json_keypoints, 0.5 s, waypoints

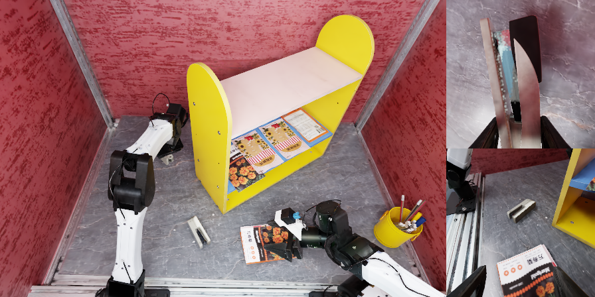R 158 -86 129, 20 88 -42, 96 -26 -8, 69. L 501 283 81, 28 31 -91, 55 -83 -11, 39. Camera -133 64 871, 64 -1 -77, 1 -100 2
{"right": {"points": [134.4, -192.0, 179.1, 115.8, -74.5, 132.1, 201.1, -97.3, 124.9]}, "left": {"points": [467.6, 246.1, 189.9, 517.5, 258.5, 77.5, 485.2, 307.5, 84.1]}}

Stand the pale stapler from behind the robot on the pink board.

{"right": {"points": [134.2, -192.1, 178.9, 115.5, -74.4, 132.1, 201.7, -97.6, 124.9]}, "left": {"points": [331.1, 285.4, 211.6, 372.1, 265.0, 100.2, 372.0, 284.9, 98.3]}}
